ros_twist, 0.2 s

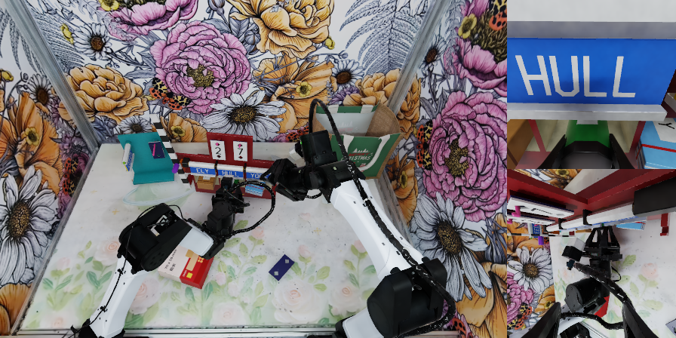R 355 -115 254, 42 61 -67, -11 -70 -71, 56. L 478 4 80, 99 -12 -5, -12 -99 1, 37. Camera -135 -58 885, 65 -1 -76, -1 -100 1

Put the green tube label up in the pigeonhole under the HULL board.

right_twist: {linear: {x: 0.000, y: 0.000, z: 0.000}, angular: {x: 0.00, y: 0.00, z: 0.00}}
right_gripper: {position: 0.056}
left_twist: {linear: {x: -0.002, y: 0.000, z: 0.000}, angular: {x: -0.01, y: 0.02, z: 0.00}}
left_gripper: {position: 0.027}
